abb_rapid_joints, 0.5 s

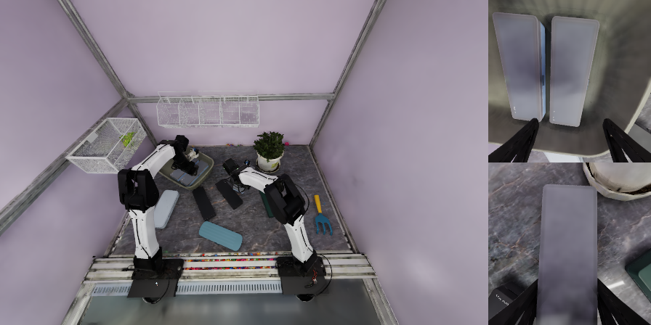R joints 39 124 91 -39 21 57, 417 -57 46, 46 -10 -88, -37 -92 -9, 68. L joints -6 127 111 -66 -1 21, 466 258 88, 14 -1 -99, -45 -89 -6, 84. Camera -54 -63 794, 63 -1 -77, -2 -100 0
T_ROB_R: MoveAbsJ [38.6,123.6,91.4,-39.0,20.5,57.2], vmax, fine, tool0;
T_ROB_R: g_MoveTo 67.9;
T_ROB_L: MoveAbsJ [-6.0,126.7,111.4,-66.0,-0.7,21.0], vmax, fine, tool0;
T_ROB_L: g_MoveTo 83.6;

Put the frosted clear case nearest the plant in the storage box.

T_ROB_R: MoveAbsJ [33.5,104.3,66.6,-6.6,-7.0,61.8], vmax, fine, tool0;
T_ROB_R: g_MoveTo 26.6;
T_ROB_L: MoveAbsJ [-2.3,104.6,78.1,-26.2,27.4,-12.8], vmax, fine, tool0;
T_ROB_L: g_MoveTo 89.4;
